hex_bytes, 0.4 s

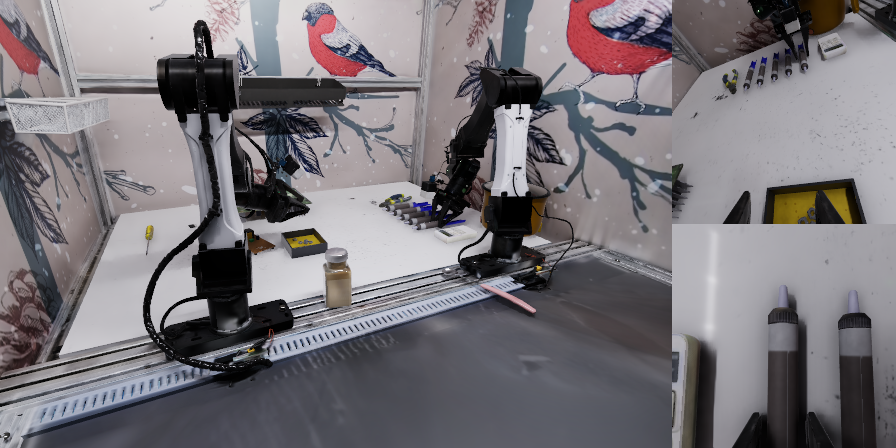R 301 373 967, -47 86 -21, -40 0 92, 30. L -86 270 816, 81 32 49, 37 37 -85, 40. Camera 390, 0 37 93, 100 0 0

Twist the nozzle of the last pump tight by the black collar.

90C8896347F97FD7FCACF800800800800800800919
